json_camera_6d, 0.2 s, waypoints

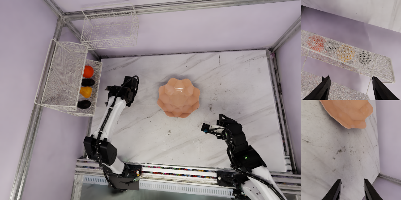R 346 95 794, 0 -53 85, 8 -84 -53, 35. L -235 -19 868, -74 -3 67, -3 100 1, 63. Camera 977, -16 -28 -95
{"right": {"position": [0.346, 0.095, 0.794], "rotation": [-0.997, -0.070, -0.046, 0.083, -0.844, -0.529], "gripper": 0.035}, "left": {"position": [-0.235, -0.019, 0.868], "rotation": [0.672, 0.018, 0.740, -0.034, 0.999, 0.006], "gripper": 0.063}}

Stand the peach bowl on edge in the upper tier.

{"right": {"position": [0.358, 0.106, 0.798], "rotation": [-0.996, -0.054, -0.073, 0.083, -0.870, -0.486], "gripper": 0.036}, "left": {"position": [-0.194, -0.013, 0.874], "rotation": [0.806, -0.301, 0.510, 0.259, 0.954, 0.153], "gripper": 0.063}}
